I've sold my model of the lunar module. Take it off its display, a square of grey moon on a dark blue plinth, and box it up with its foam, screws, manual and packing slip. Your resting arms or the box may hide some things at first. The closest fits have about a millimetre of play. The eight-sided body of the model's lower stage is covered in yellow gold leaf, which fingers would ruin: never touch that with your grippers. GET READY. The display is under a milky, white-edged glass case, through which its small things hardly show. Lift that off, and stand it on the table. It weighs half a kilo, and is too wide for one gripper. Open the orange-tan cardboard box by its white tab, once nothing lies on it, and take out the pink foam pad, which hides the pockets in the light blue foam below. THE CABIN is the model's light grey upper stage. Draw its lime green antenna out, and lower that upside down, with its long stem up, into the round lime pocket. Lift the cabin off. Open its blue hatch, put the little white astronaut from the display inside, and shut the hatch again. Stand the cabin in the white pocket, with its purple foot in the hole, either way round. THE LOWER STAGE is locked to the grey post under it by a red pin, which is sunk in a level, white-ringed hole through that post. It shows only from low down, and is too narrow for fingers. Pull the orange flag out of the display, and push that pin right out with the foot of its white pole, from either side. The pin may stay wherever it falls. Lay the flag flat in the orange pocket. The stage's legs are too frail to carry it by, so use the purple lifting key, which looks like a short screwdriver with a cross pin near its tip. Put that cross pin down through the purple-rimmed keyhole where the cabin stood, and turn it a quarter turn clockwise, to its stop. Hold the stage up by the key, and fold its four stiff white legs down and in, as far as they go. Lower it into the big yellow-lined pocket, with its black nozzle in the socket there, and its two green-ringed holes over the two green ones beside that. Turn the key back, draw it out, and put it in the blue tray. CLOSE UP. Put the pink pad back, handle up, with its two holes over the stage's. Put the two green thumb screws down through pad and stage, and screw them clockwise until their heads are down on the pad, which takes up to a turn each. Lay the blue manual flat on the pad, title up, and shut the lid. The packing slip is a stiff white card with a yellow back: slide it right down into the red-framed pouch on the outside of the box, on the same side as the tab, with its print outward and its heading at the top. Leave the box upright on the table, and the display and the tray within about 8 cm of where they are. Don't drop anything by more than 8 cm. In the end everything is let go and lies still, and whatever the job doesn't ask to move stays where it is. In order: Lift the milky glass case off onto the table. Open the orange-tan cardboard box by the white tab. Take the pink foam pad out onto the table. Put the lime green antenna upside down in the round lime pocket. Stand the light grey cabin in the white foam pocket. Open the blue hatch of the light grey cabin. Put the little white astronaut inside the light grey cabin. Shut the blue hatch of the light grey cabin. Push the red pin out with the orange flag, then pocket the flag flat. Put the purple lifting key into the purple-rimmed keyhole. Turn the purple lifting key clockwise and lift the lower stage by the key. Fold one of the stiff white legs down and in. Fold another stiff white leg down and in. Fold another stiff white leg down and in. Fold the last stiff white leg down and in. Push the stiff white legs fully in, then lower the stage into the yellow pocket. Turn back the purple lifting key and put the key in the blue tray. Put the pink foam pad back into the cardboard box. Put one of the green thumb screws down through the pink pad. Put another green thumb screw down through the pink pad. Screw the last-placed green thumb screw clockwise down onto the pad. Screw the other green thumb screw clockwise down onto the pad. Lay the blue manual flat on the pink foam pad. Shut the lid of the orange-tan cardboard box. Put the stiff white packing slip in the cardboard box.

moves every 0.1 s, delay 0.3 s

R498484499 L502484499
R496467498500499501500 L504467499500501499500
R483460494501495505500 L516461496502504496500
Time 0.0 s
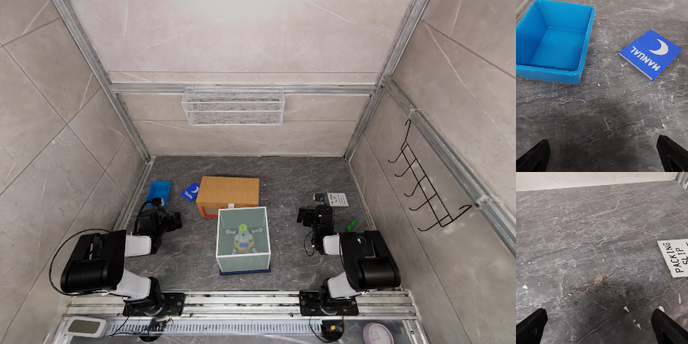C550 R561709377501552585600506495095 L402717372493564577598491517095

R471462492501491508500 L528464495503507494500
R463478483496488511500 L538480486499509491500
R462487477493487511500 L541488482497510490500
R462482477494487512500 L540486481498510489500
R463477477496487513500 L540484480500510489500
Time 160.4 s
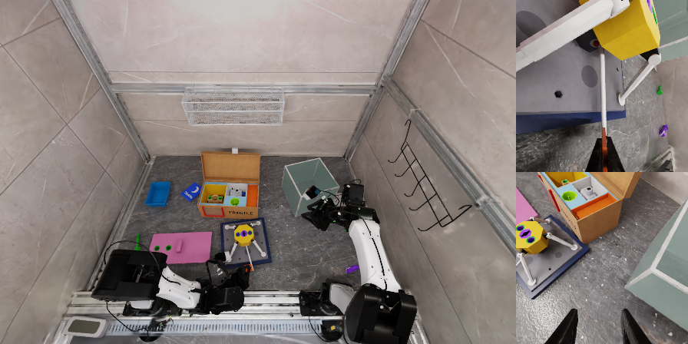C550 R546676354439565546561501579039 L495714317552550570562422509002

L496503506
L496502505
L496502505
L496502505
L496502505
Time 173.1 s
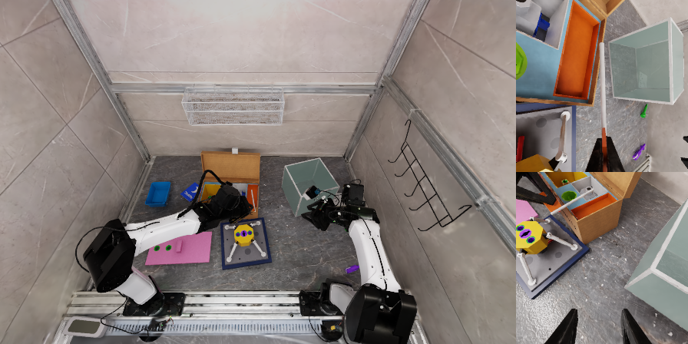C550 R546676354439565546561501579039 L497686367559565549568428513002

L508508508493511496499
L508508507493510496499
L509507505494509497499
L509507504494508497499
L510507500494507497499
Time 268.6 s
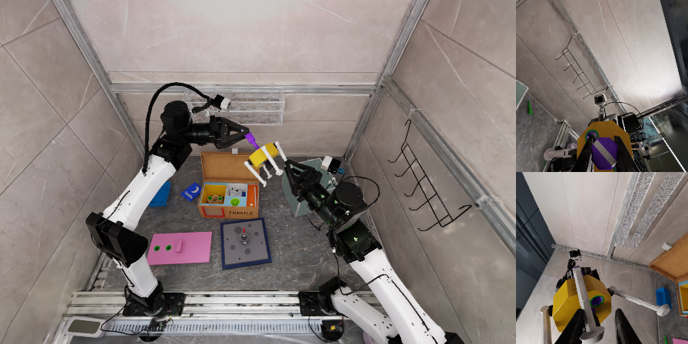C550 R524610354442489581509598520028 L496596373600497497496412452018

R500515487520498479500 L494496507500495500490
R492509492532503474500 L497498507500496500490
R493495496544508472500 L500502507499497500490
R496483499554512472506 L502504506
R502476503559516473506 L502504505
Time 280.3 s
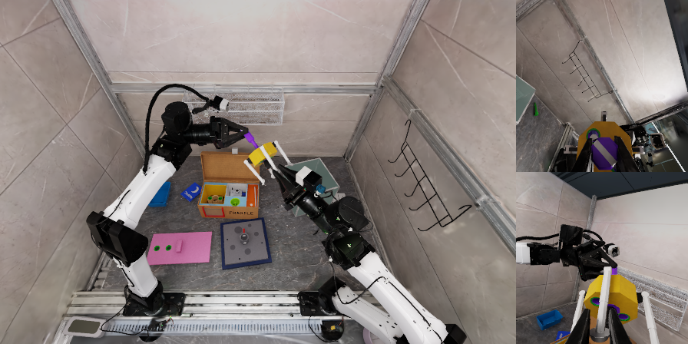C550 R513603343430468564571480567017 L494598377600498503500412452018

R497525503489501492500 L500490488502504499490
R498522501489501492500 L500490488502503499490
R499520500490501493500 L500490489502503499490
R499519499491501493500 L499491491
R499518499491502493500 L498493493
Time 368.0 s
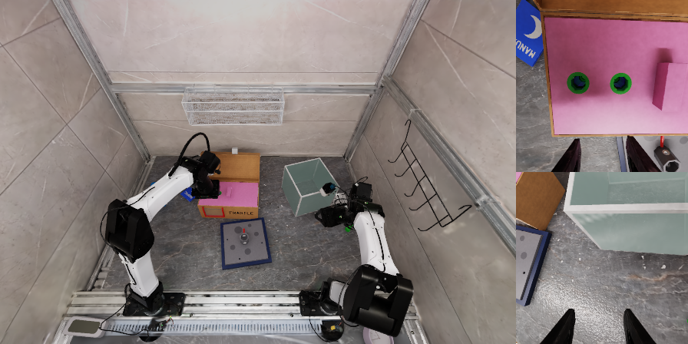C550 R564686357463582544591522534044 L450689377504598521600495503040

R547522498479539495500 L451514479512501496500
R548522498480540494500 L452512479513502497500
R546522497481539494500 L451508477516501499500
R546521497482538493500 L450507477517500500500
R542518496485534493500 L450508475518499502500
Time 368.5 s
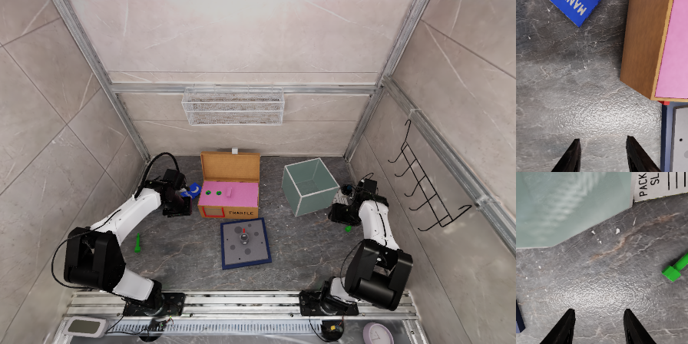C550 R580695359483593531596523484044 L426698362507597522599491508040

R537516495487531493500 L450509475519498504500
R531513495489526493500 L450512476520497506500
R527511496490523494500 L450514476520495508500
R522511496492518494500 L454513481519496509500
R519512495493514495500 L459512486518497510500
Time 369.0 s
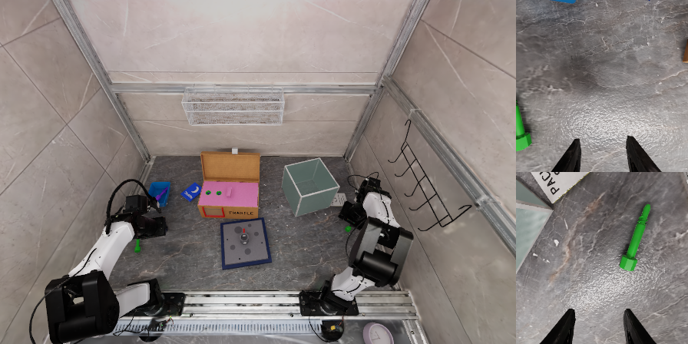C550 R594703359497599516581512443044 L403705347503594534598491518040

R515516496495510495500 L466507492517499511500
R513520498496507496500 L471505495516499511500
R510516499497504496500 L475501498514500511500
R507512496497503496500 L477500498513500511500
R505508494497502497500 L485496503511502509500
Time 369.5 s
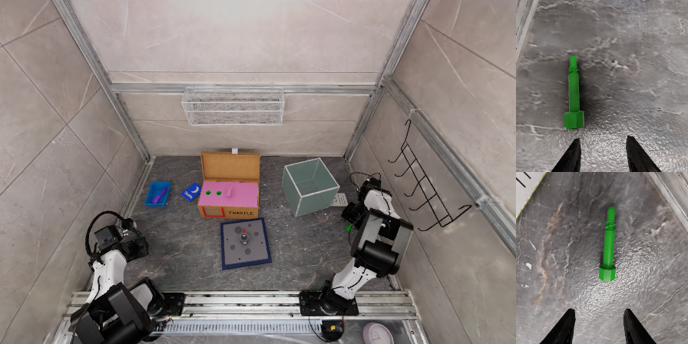C550 R600708359502600509570505429044 L385715334490588546595494532040

R505506494497502497500 L491494507509503507500
R504506493497501497500 L495491510508504506500
R504506493497501497500 L496492508506503505500
R503505494497501498500 L497493507506503504500
R503502496 L497494506505502504500
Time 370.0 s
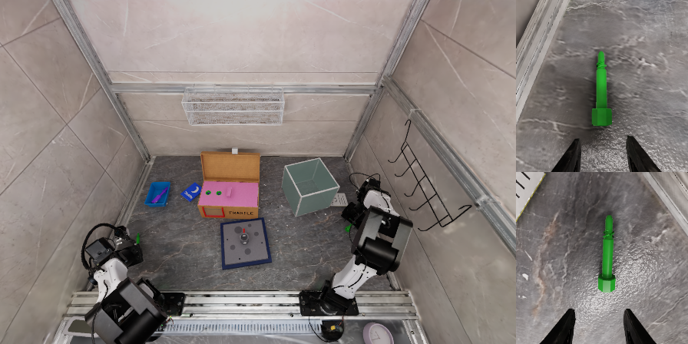C550 R601710360504599510569504427044 L379717331483584551594498535040

R502501498 L498495505505501503500
L499497503503501502500
L500498502
hold
hold
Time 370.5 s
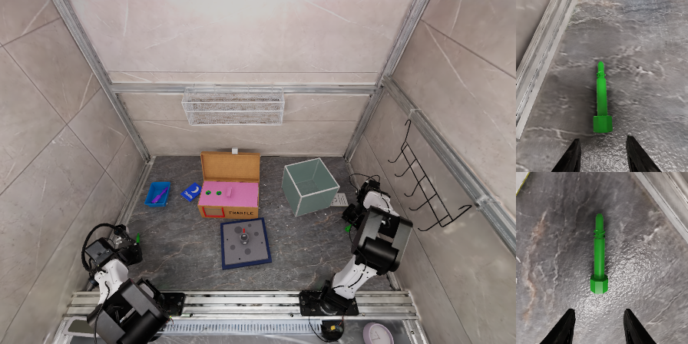C550 R602711359506600507568501427044 L379715332481581555595499532040

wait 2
R499509501
R499517501
R499519502
R500517503
R501512506
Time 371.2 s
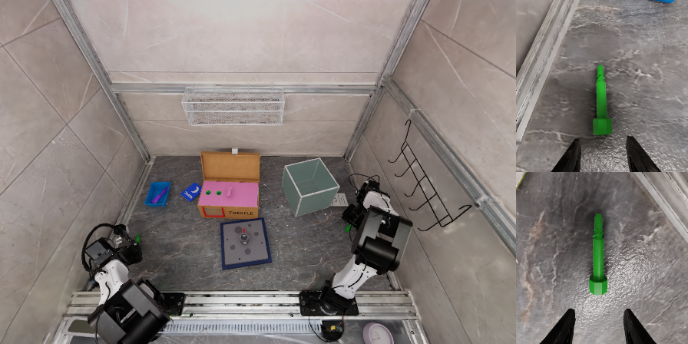C550 R602713359506600507568501427044 L379715333481580556595500532040

R501510506
R501509505
R501509505501500499495
R501509505501500500495
R501509504501500500495
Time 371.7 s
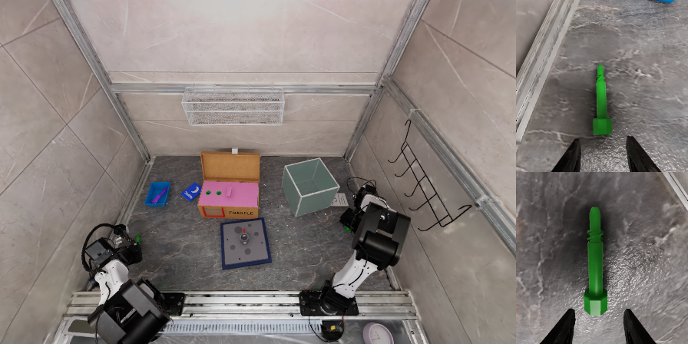C550 R602720358505600505568500426044 L379715333481580556595500532040

R500507503
R499503503
R499501503
R500500502
hold
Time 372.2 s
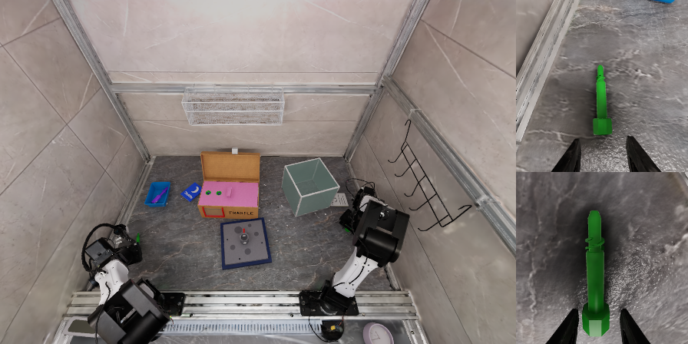C550 R603723359505600505568500426038 L379715333481580556595500532040

hold
hold
R499500501500500500494
R499500500500500500494
R499500500500500500488
R500500500500500500488
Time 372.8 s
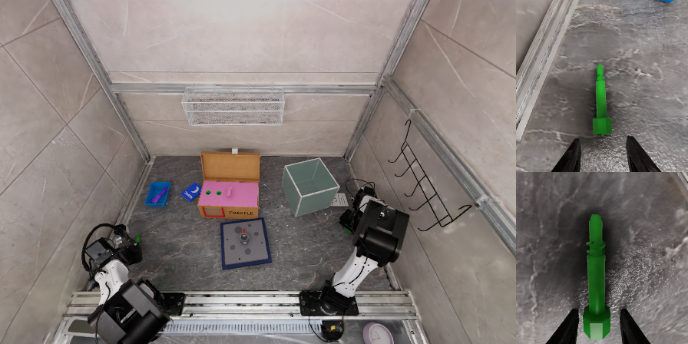C550 R603723359506600506567501426036 L379715333481581556595500532040

R500500500500500500488
R500500500500500500488
R500500500500500500489
R500500500500500500489
R500500500500500500494
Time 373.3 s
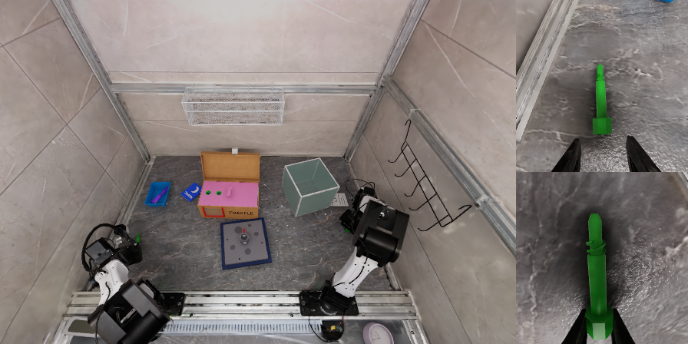C550 R603723359506600506567501426020 L379715333481581556595500532040

R500500500500500500494
R500500500500500500494
R500500500500500500504
hold
hold
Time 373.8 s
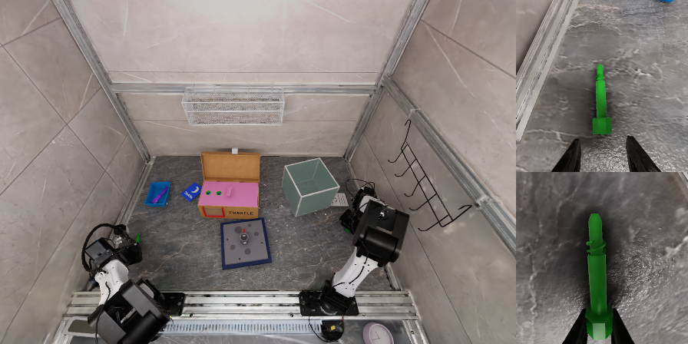C550 R603723359506600506567501426020 L379715333481581556595500532040

R500495500
R500490500500501500500
R500489500500507500500
R501488502501513500500
R501489502501519500500
R501489503501522499500
R502490504501524499500
R502490504501525498500
R503491504501526498500
R502493503501526498500
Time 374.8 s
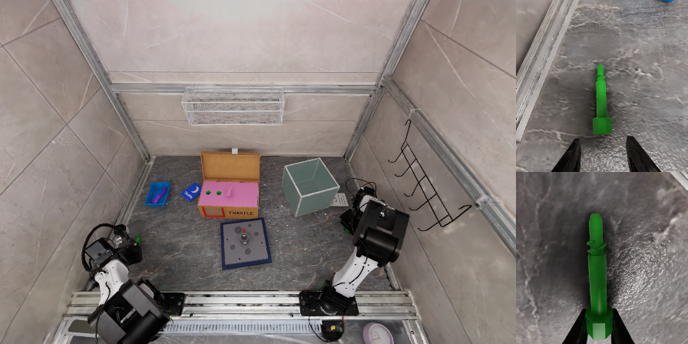C550 R603723358505600504553501415020 L379715333481581556595500532040

R503493503500527498500
R503494503500527498500
R503494503500526498500
R502496502500526499500
R502498502499521499500
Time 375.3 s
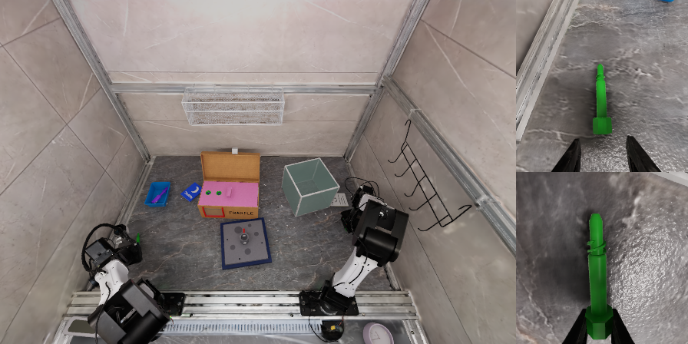C550 R603722359507600503524501403020 L379715333481581556595500532040

R502499502499517499500
R502501502499511498500
R502502502499506498500
R503501502499503498500
R503500502
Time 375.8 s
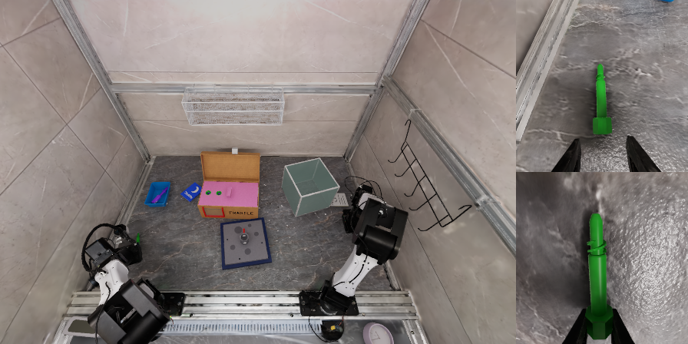C550 R603723359507600501497501400020 L379715333481581556595500532040

R503500501
R503500501
R503500501
R502500501
hold
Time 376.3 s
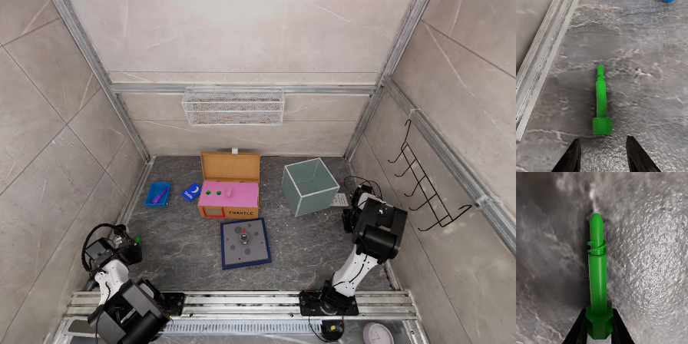C550 R603723359507600501493502400020 L379715333481581556595500532040

hold
hold
hold
hold
R500499500500499500521
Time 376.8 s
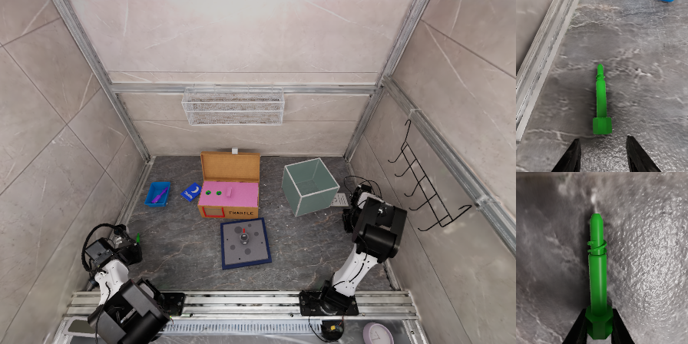C550 R604723359508600500493501400020 L379715333481581556595500532040

R500499500500499500521
R500499500500500500513
hold
hold
hold
hold
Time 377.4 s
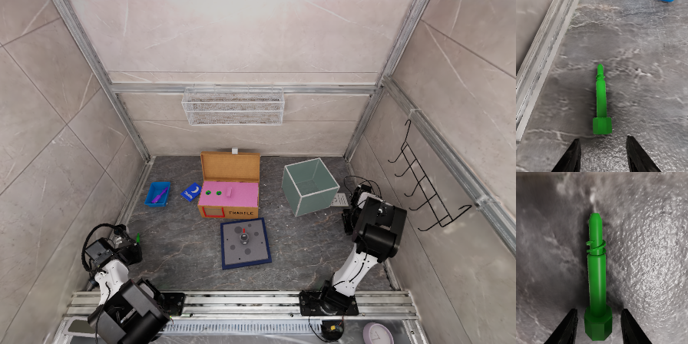C550 R604723359508600500493500400039 L379715333481581556595500532040

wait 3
R500487500
R500475500
R499470500500495499500
R498470499500490498500
R495478496498481497500
R493486493496473497500
R493491493495466497500
R494492493494461496500
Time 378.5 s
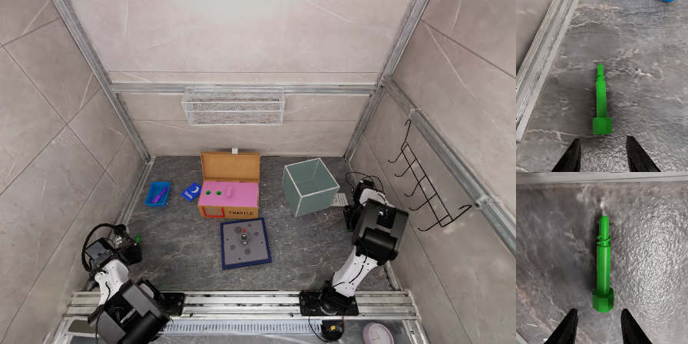C550 R604716360509600500497500400039 L379715333481581556595500532040

R496493491493457496500
R496495489492455496500
R498496488491454497500
R499497488491453497500
R501497489491453498500
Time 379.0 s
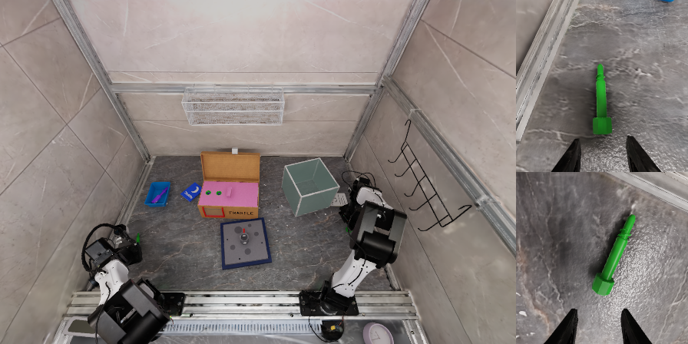C550 R601713360513599499538494408039 L379715333481581556595500532040

R501498488491453498500
R502498490491452499500
R503498490490452499500
R504498492490452499500
R504499492490453499500
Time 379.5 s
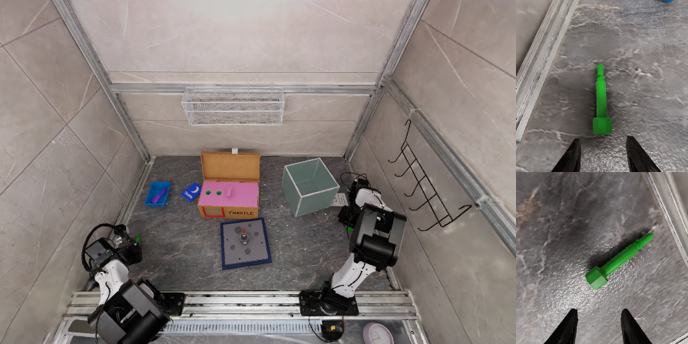C550 R601713356517598496580484442039 L379715333481581556595500532040

R503499492490453499500
R503498494490453499500
R502497497490453499500
R501497498491453499500
R500497500490453499500
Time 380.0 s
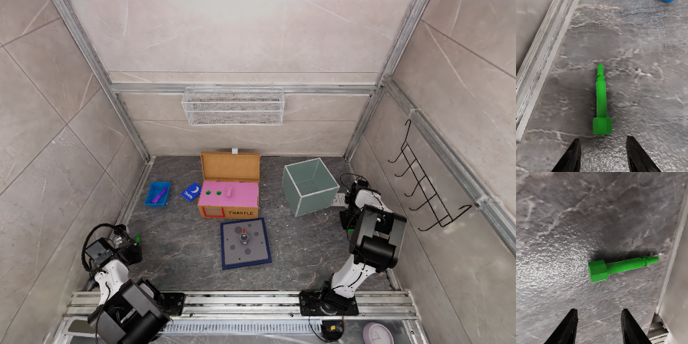C550 R601713354521598493598479496039 L379715333481581556595500532040

R498497502490453499500
R497497504490453499500
R497497505490453499500
R497497506490454498500
R497496507489455498500
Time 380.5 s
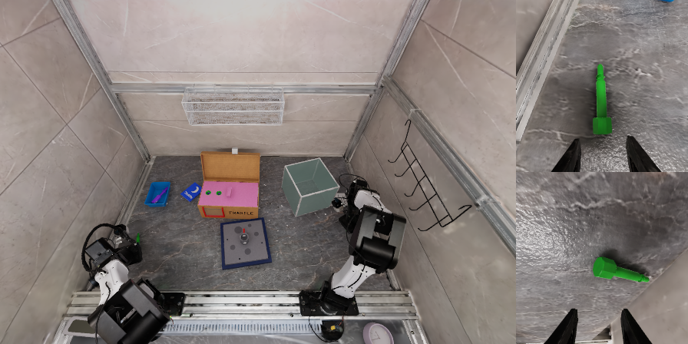C550 R602712353525596493584482551039 L379715333481581556595500532040

R497496508490458498500
R497497508490460498500
R498497508492465498500
R499497508493469498500
R499497507494474499500
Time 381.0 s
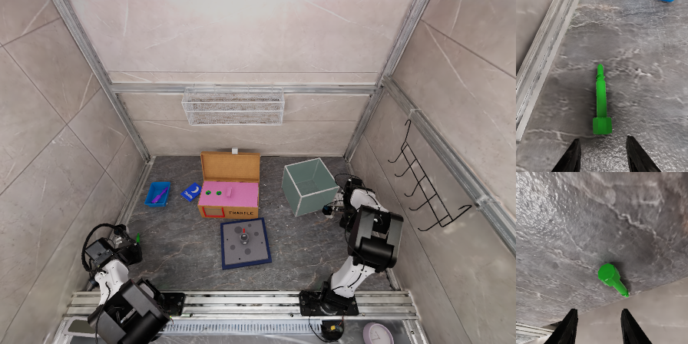C550 R601711354531595494546491588039 L379715333481581556595500532040

R499497507494477499500
R499498506497483500500
R500498505499489500500
R500500503500494500500
R499500502500496500500
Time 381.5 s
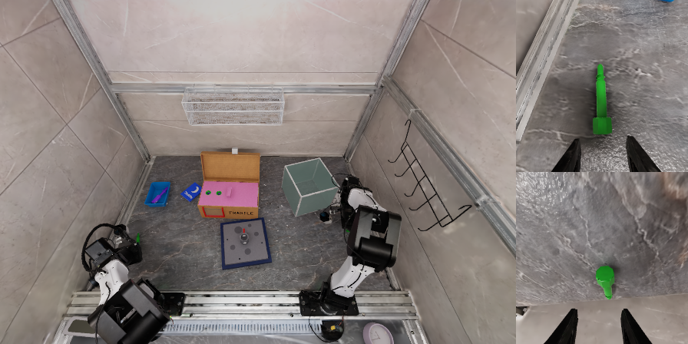C550 R601711356534594496515499599039 L379715333481581556595500532040

R499500502
R499500502
hold
hold
hold
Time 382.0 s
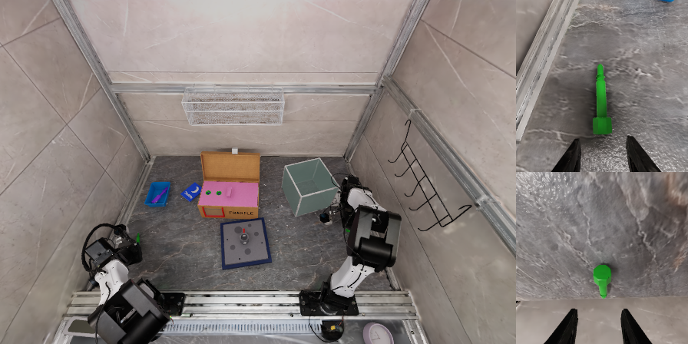C550 R601710357535594497508500600039 L379715333481581556595500532040

hold
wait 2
R500507499
R502513500
R503520499
R504525497499499501500
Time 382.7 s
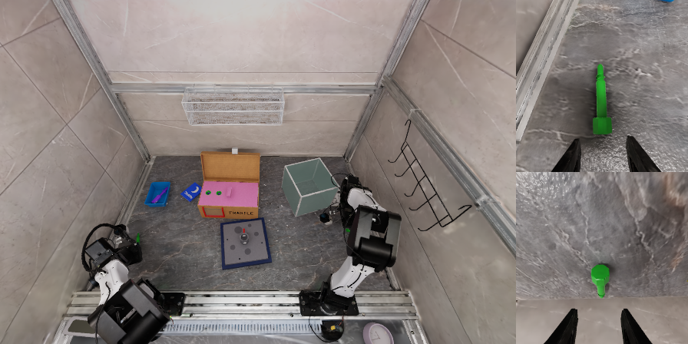C550 R602710357535594498507500600039 L379715333481581556595500532040

R504527497
R504525497
R505521498
R504516497
R503515496
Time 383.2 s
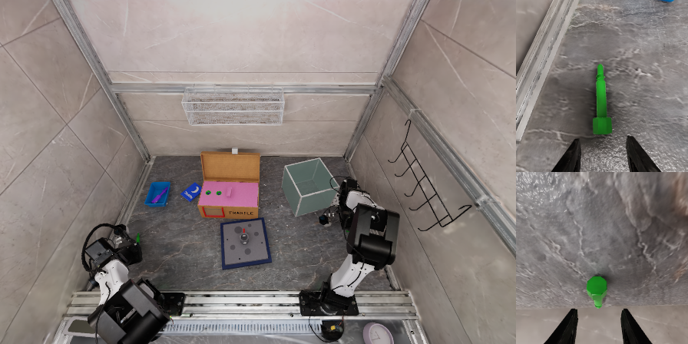C550 R602716358536593499505499600039 L379715333481581556595500532040

R502516495498500502500
R502518494498500502500
R502519494497500502500
R502517494497500502500
R502513495
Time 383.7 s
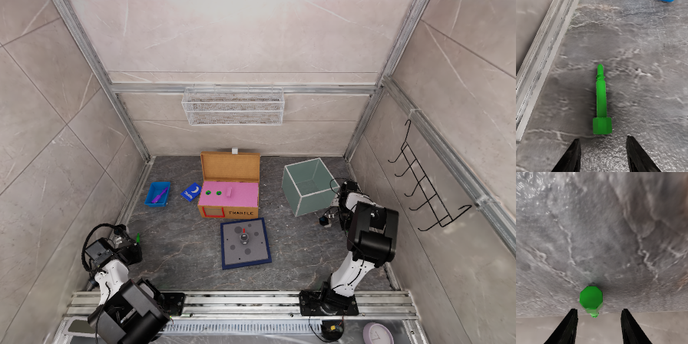C550 R603719359536593501504497600039 L379715333481581556595500532040

R501511494
R501510493
R500510493497501502500
R500510492497501502500
R500508493
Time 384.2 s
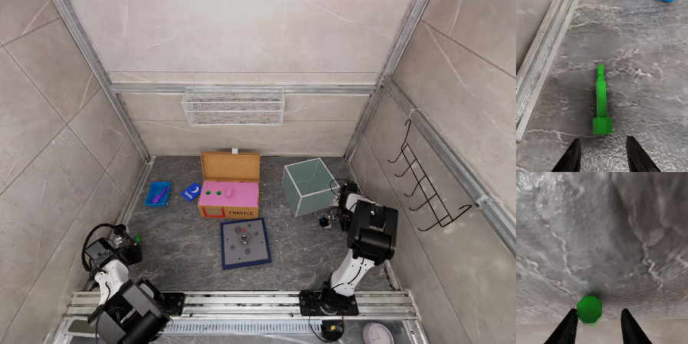C550 R604721359536593501503497600039 L379715333481581556595500532040

R500505496
hold
hold
hold
hold
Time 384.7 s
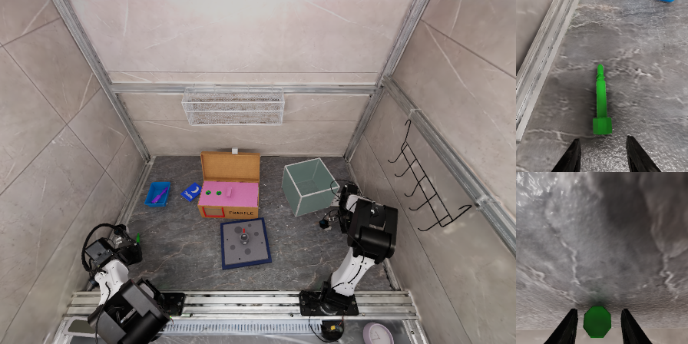C550 R604723357534594499504500600039 L379715333481581556595500532040

R500500500500500500460
R500500500500500500460
R500500500500500499482
R500500500500500499481
R500500500500500500481
hold
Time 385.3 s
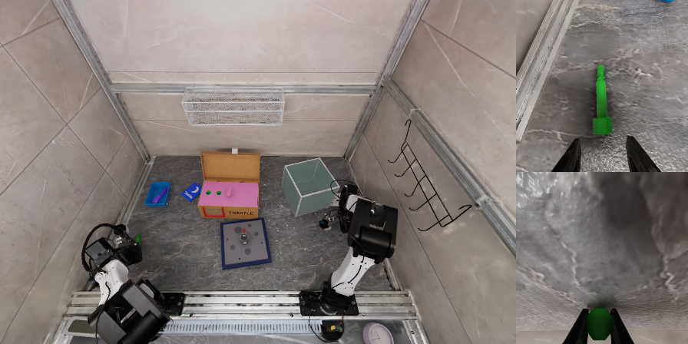C550 R604724357534594499504500600020 L379715333481581556595500532040

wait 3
R500488499
R500476499
R490467500503501500490
R482458504507501499490
R469454506512502500490
R457456506515502501490
R447458502517504503490
R439461496518505505490
R435465493519508509490
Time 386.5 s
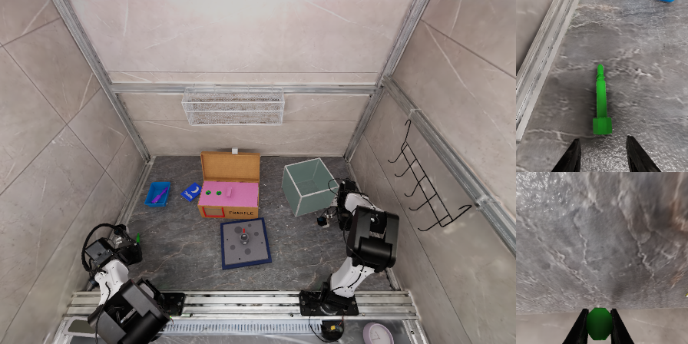C550 R598714358535594504502495600020 L379715333481581556595500532040

R434468492520510511490
R433471495520512515490
R432473498520513517490
R433473504521515519490
R433472508521517521490
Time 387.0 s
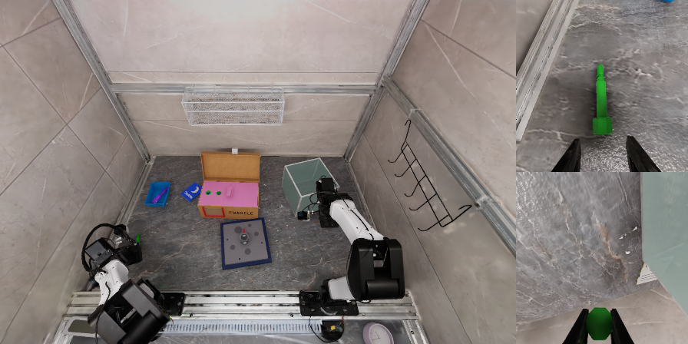C550 R573700358529592526503472596020 L379715333481581556595500532040

R435466515522518524490
R434458522524519526490
R435449529526519528490
R435447531526519529490
R438445531525519531490
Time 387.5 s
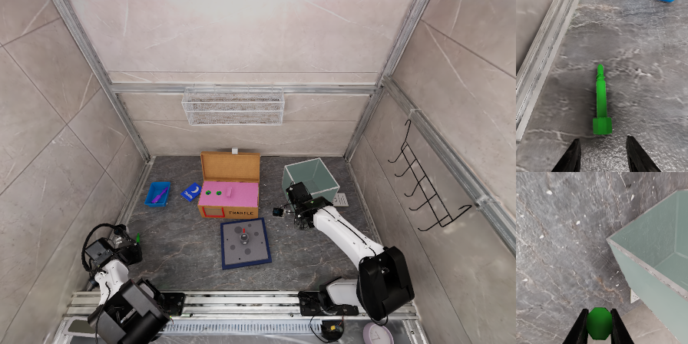C550 R545694357514590541518457588020 L379715333481581556595500532040

R440442531525519532490
R440437531524519534490
R440434532524519535490
R439434533523519537490
R439436533521520538490
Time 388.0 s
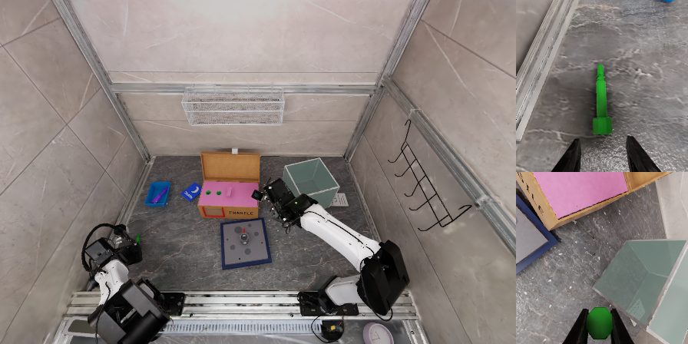C550 R520680364496579561546447572020 L379715333481581556595500532040

R437443535519520539490
R434448536518521540490
R433463536515521539490
R433473536513521538490
R437485533511519535490
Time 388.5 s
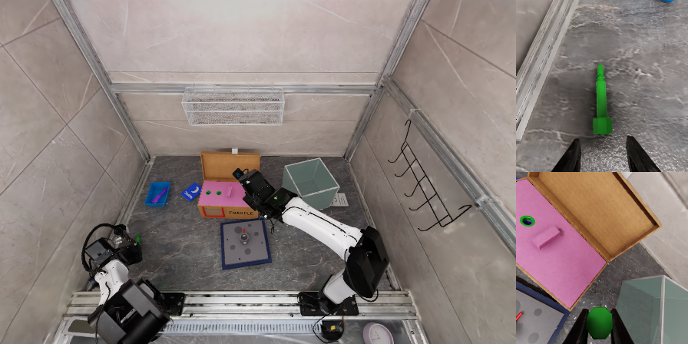C550 R495665374484563576574457551020 L379715333481581556595500532040

R441493530510518533490
R452494523509516529490
R460492519509514526490
R467489516508512523490
R470488515508511522490
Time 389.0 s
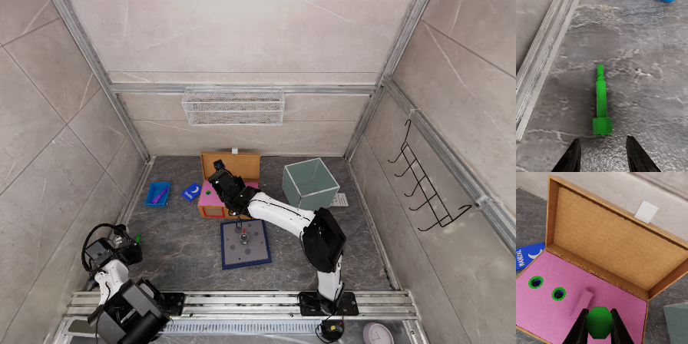C550 R470670385482553583592479533020 L379715333481581556595500532040

R475495512507509519490
R480500509506507515490
R486492506506506513490
R490484505506504511490
R492484504505503509490
